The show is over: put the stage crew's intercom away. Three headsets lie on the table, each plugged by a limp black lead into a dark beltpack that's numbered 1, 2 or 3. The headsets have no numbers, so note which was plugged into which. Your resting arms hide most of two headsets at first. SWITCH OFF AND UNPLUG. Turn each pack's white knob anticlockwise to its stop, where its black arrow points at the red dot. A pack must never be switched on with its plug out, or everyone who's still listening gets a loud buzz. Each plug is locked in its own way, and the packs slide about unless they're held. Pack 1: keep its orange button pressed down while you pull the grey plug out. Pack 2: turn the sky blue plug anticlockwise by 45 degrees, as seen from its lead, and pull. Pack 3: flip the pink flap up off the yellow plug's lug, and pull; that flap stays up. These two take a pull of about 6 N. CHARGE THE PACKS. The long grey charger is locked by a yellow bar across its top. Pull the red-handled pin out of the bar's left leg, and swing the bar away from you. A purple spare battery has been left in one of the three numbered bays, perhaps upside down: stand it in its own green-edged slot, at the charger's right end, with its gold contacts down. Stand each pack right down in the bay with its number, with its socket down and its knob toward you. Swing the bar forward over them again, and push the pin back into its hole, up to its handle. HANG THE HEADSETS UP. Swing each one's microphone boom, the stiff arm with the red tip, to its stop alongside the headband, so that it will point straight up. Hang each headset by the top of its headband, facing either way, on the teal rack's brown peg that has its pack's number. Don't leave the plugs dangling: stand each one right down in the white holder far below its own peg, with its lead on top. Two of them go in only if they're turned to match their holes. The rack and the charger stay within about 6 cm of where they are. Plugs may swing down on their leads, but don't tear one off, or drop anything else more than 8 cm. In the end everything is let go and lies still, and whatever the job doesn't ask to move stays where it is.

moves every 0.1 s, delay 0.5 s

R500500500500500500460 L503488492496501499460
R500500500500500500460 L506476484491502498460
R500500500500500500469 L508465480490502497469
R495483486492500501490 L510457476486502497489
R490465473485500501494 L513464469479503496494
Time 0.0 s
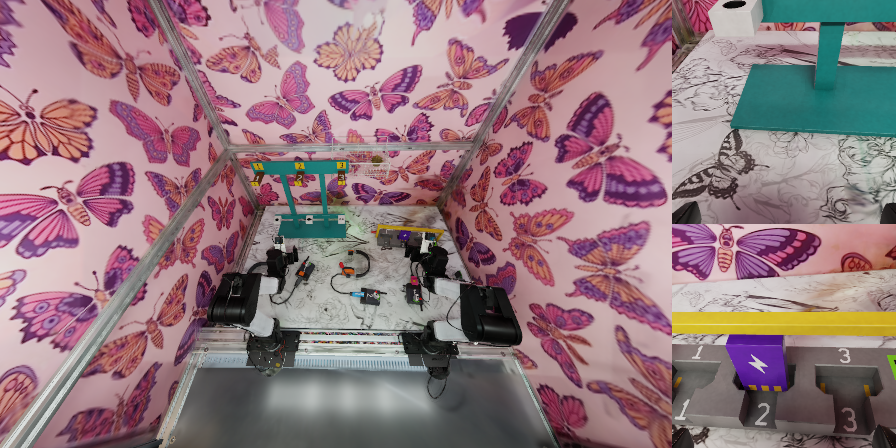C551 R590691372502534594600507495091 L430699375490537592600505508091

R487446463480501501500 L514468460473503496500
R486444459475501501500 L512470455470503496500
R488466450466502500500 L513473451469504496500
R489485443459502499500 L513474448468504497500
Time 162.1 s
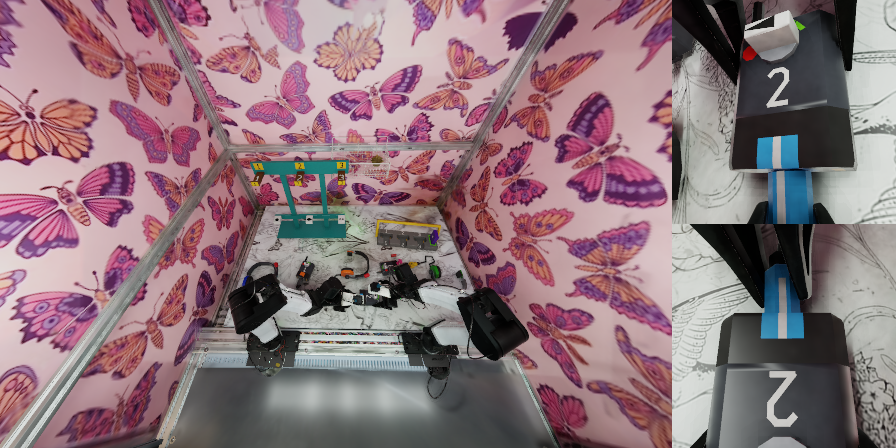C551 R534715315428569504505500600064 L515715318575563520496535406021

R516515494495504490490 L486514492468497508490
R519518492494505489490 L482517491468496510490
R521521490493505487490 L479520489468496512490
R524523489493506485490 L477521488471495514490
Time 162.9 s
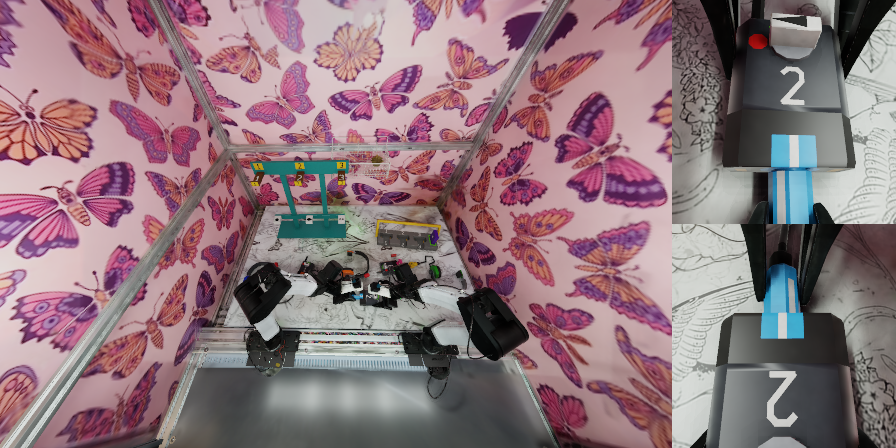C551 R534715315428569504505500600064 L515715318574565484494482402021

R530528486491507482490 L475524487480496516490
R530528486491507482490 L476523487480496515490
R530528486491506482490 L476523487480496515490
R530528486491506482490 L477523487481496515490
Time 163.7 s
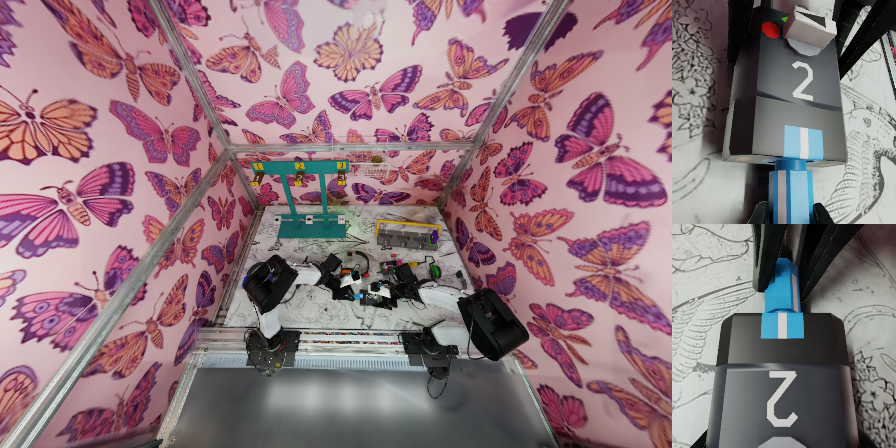C551 R534715315428569504506501600064 L514715318573560467494457410021

R530528487493505481490 L475527485498495518490
R530528487493505481490 L474527486500495518490
R530528487493505481490 L473528487501496518490
R528522489494504486490 L471522491500497515490
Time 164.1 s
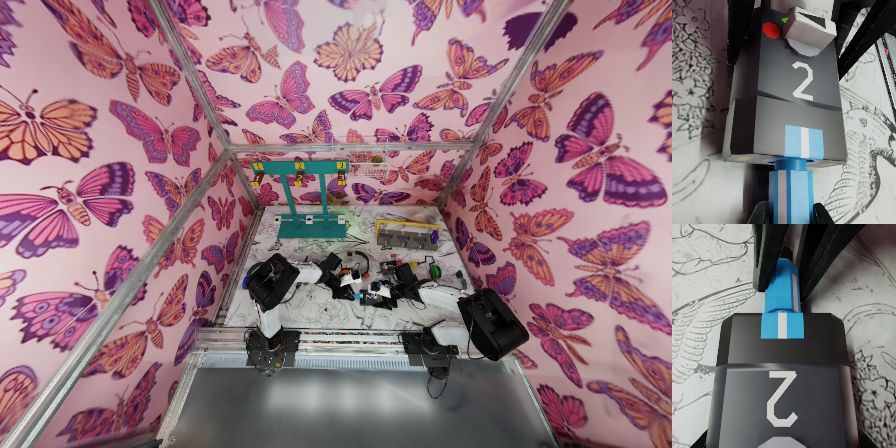C551 R534715315428569504507502600064 L514715318573559466493456410021

R526515491495503490490 L470516494499498511490
R523509494496501494490 L470511496499499507490
R518503496498499497490 L472506497499500504490
R512500496499498499490 L477503498500501502490
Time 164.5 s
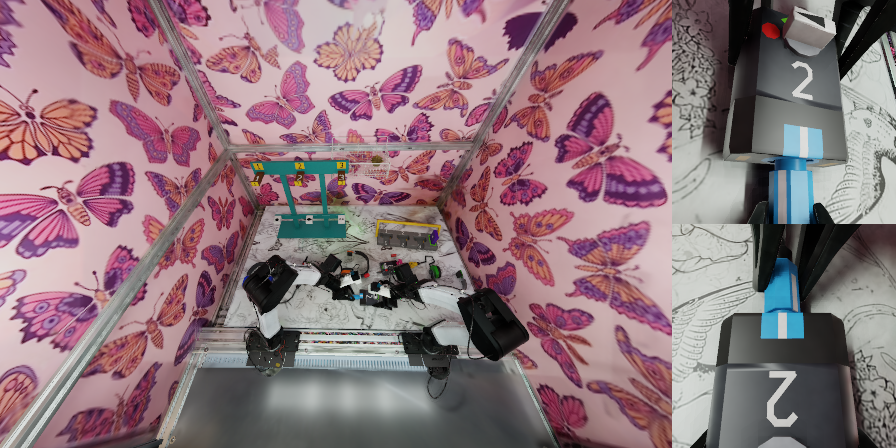C551 R534715315428569504506500600064 L514715318574560471495461408021

R507497497500497501490 L483500498501502501490
R505497498 L487501498
R503498498 L490501497
R501498499 L492501497
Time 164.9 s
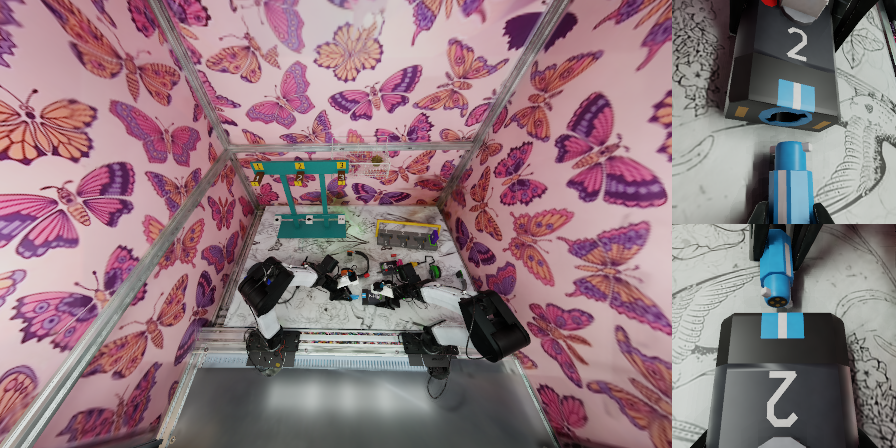C551 R538716316428569505507499600064 L509715318574561472496463407021

R501498499 L493501498
R501498499 L493501498
R501498499 L493501498
R500498499 L494501498
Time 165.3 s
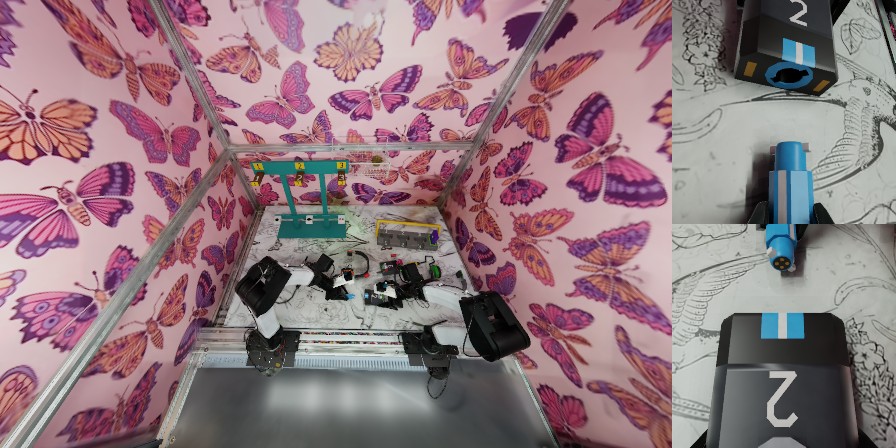C551 R540716315427569505506499600064 L507715318575560472494464407021

R500498500 L496501498
L498501499
hold
R499499501
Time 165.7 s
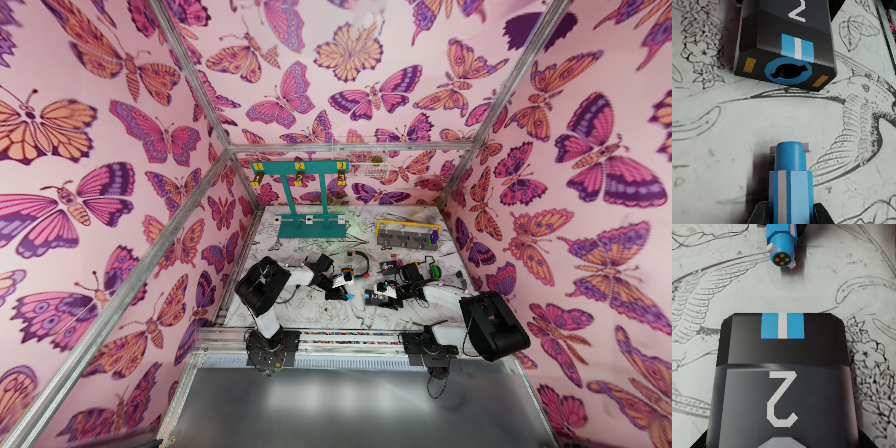C551 R540716315427569504506499600064 L506715318574561472494464407021

R499499501
R499499502
R499499501500500500520 L500501500500500501515
R499499501500500500521 L500501500500500501515
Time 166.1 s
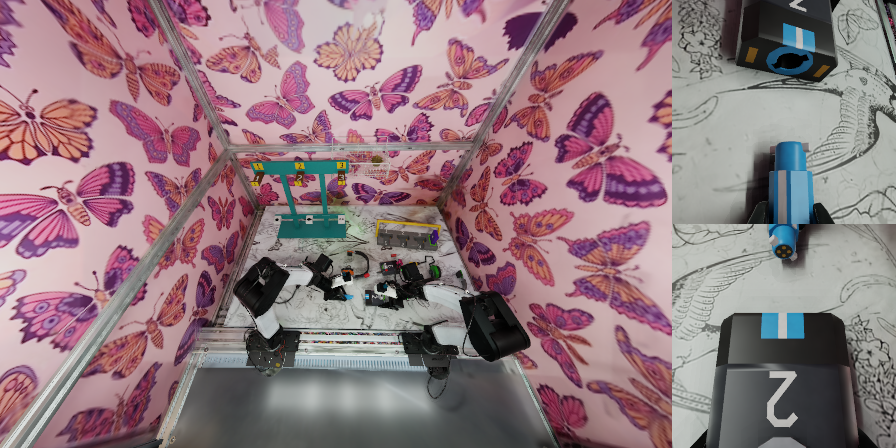C551 R540715315428569503505500600064 L505715318573562472494464407021

R499498502501500501516 L500501501500500501513
R498497504 L500503503
R498497505 L501503503
R498497504 L501503504
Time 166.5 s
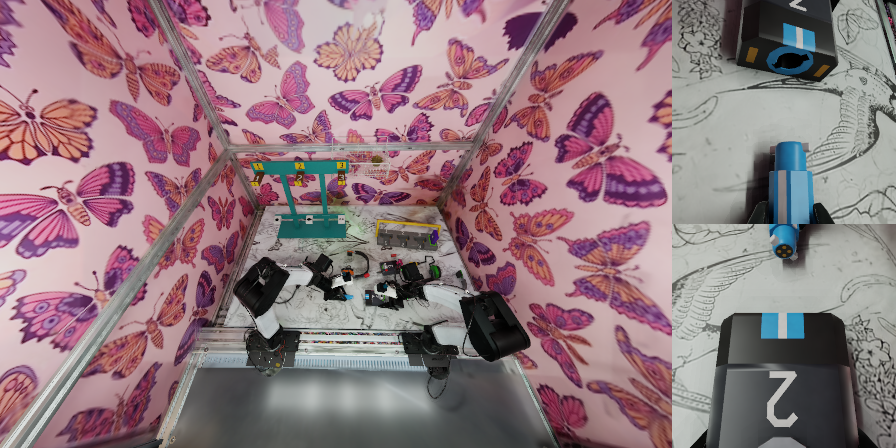C551 R540715315428569503505501600067 L505715318573561471494464407022

R498498503 L500503503
R498498503 L501503503
R498498503 L501503503
R499498501 L501503504
